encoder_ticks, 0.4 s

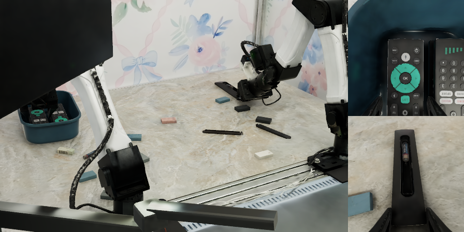R joints 1 110 44 28 6 5, 456 -317 16, 78 -9 -61, -11 -99 0, 44. L joints 7 131 105 -38 6 12, 547 347 44, 44 -5 -89, -13 -99 0, 53. Camera -829 658 639, 80 -44 -40, -48 -88 1
2058,3303,2551,2370,2112,2100,44,2123,3539,3246,1619,2112,2186,53

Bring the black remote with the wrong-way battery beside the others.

2059,3303,2551,2370,2113,2103,32,2122,3546,3257,1612,2112,2185,50
